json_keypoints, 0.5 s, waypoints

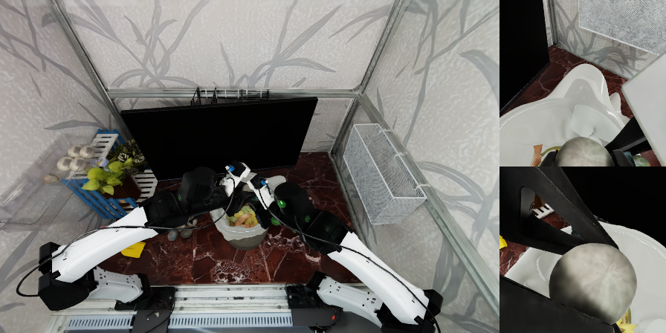R 211 -79 335, 60 64 -48, 73 -69 0, 23. L 227 -63 371, 49 -77 -41, -83 -56 6, 39. Camera -122 -65 894, 65 -1 -76, -1 -100 0
{"right": {"points": [139.1, -155.7, 393.1, 195.6, -64.4, 335.4, 226.8, -93.8, 335.3]}, "left": {"points": [168.1, 29.7, 419.6, 202.5, -79.3, 372.5, 251.7, -46.1, 369.1]}}

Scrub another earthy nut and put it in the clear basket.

{"right": {"points": [139.9, -155.8, 392.3, 204.9, -72.0, 335.4, 219.4, -85.7, 335.3]}, "left": {"points": [206.1, 76.2, 410.3, 257.1, -17.8, 354.9, 273.5, -6.4, 354.3]}}
